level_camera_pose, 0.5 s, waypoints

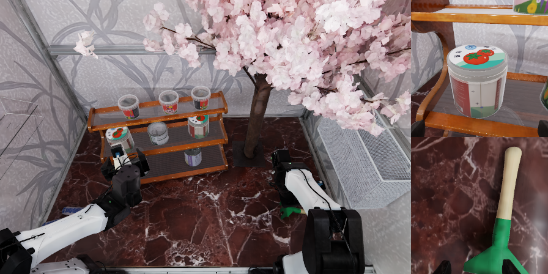R 317 809 368, 41 91 8, 4 7 -100, 46. L -286 664 459, -37 15 92, 93 0 37, 93. Camera 887, 0 77 63, 100 0 0
R579702342541591508504507400046 L428666365463515592593500537093

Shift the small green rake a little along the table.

R582702337549587495489500401046
